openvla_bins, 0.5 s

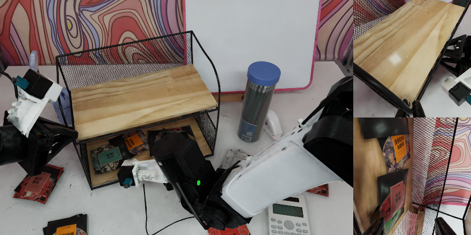R -20 62 636, -28 -34 90, -15 -91 -39, 53. L -190 29 513, 59 -11 80, 75 46 -48, 4. Camera 572, -2 -70 -71

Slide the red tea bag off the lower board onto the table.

115 105 156 131 127 128 141 128 128 128 128 128 128 2
